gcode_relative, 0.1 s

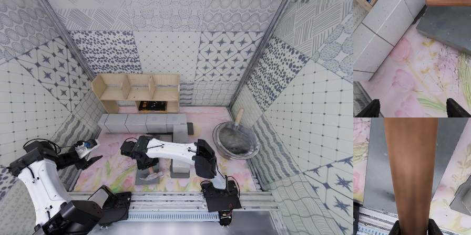R 141 87 135, 4 5 -100, 27 -96 -4, 25. L 201 342 239, 58 -39 -71, -78 -51 -35, 70. Camera -75 -44 804, 63 -6 -78, -10 -100 0

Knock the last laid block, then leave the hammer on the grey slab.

T1 G91 G1 X7.8 Y8.5 Z-1.4 A0.5 B0.0 C-2.6 S0.0
T2 G91 G1 X0.0 Y0.0 Z0.0 A0.0 B0.0 C0.0 S70.3
